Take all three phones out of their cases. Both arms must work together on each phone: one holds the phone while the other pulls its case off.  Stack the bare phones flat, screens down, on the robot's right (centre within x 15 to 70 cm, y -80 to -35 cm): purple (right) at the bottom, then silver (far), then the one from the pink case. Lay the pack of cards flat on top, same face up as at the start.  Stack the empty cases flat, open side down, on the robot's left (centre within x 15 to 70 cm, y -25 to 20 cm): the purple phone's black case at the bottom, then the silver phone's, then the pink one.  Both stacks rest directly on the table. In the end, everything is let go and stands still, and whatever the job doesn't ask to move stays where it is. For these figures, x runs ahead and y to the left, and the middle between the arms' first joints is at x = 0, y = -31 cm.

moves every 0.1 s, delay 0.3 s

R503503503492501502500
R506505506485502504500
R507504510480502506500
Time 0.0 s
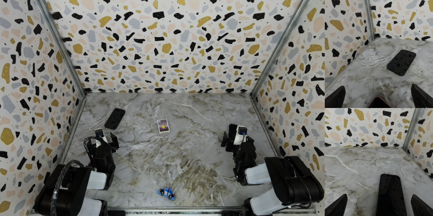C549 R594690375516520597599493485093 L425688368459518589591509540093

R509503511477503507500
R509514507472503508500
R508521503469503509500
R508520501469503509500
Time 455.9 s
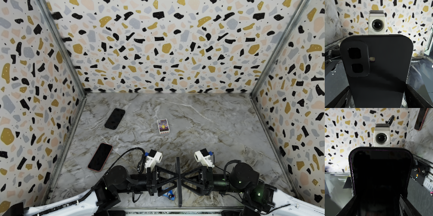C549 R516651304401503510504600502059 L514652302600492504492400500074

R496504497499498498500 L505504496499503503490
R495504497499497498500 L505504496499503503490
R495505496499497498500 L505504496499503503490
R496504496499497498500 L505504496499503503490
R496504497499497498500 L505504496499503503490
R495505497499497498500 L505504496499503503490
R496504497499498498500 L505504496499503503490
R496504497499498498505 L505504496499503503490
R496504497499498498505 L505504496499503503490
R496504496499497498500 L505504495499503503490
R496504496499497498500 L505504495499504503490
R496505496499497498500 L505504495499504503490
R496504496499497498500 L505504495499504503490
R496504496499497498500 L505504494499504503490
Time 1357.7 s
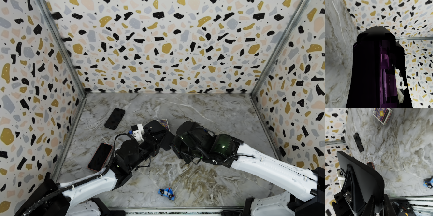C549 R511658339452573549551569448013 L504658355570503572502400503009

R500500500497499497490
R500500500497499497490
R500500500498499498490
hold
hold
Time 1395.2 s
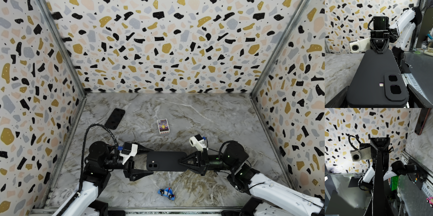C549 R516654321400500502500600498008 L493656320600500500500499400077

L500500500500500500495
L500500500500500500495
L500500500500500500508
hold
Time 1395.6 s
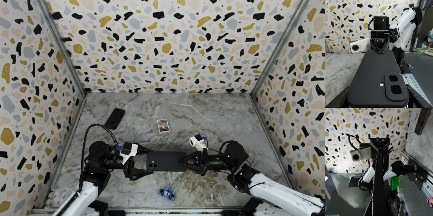C549 R516654320400500502500600498008 L493656320600500501501499400075

hold
hold
L500500500500500500490
hold
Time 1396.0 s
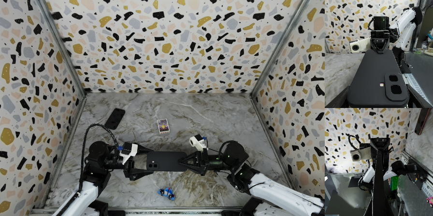C549 R516655320400500502500600498008 L493656320600500501501499400075

hold
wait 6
L500500500500500500514
L500500500500500500511
L500500500500500500508
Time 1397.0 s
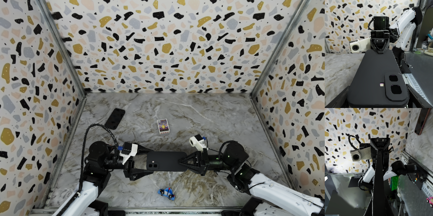C549 R516655320400500502500600498008 L493656320600500501501499400074

hold
hold
hold
hold
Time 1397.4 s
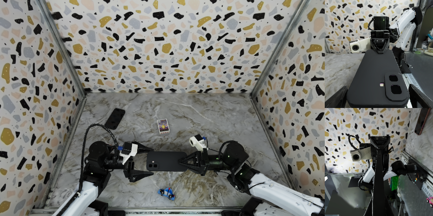C549 R516655320400500502500600498008 L493656320600500501501499400085

hold
hold
hold
L500501500
L500502500
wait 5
L500501500
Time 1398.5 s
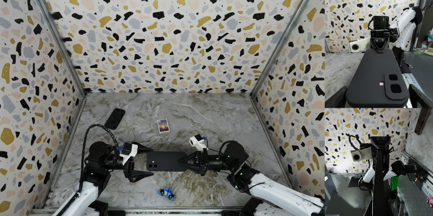C549 R516655320400500502500600498008 L493656320600500501501499400085

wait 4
L500501500
L500502500
hold
hold
hold
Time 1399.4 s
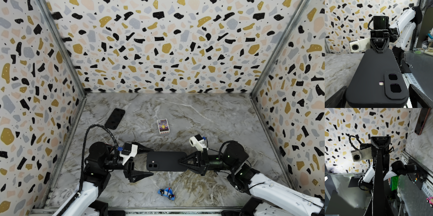C549 R516655320400500502500600498008 L493657320600500501501499400085

hold
L500500501500500500495
L500500501500500500495
L500500500500500500495
L500500500500500500495
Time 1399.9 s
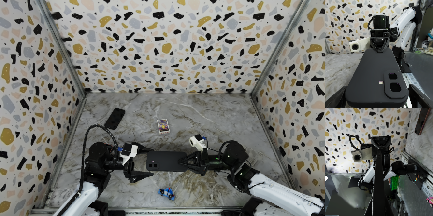C549 R516655320400500502500600498008 L493657320600500501501499400084

L500500500500500500495
L500500500500500500495
L500500500500500500495
L500500500500500500495
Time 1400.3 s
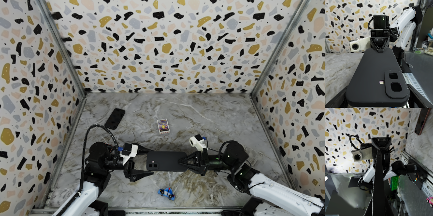C549 R516655320400500502500600498008 L493657320600500501501499400077

L500500500500500500495
L500500500500500500495
L500500500500500500508
hold
